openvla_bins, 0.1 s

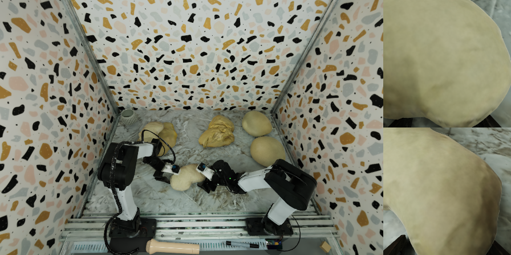R 58 277 893, -66 19 73, 47 -65 59, 81. L -108 266 899, 56 68 48, -34 71 -61, 68. Camera 878, 2 -64 -77

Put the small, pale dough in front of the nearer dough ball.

128 129 128 128 132 130 217 128 128 129 126 130 129 177
